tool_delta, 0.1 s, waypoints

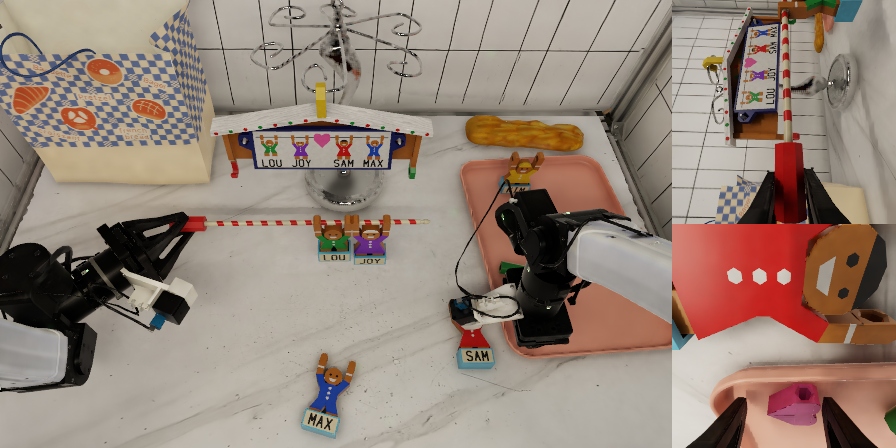R 293 692 284, 17 99 0, -2 0 100, 56. L -206 560 369, 74 0 68, 4 100 -4, 20. Camera 714, 1 83 56, 100 -1 0

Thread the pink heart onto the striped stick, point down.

R499504502498499500501 L500500500499500500480
